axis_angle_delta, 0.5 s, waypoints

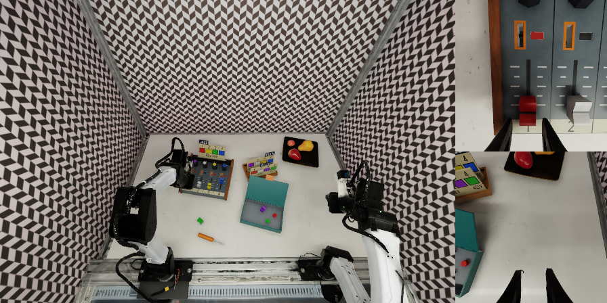R 215 -334 187, 65 0 -76, 0 -100 0, 24. L 350 261 63, 32 -7 -95, -18 -98 1, 30. Camera -123 71 879, 64 0 -77, -1 -100 0

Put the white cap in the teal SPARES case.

right position: 0.1 0.0 0.1; rotation: -0.99 0.15 -0.01 0.3; gripper: 2.5
left position: -0.8 -3.4 3.2; rotation: 0.33 -0.92 0.22 1.0; gripper: 3.1
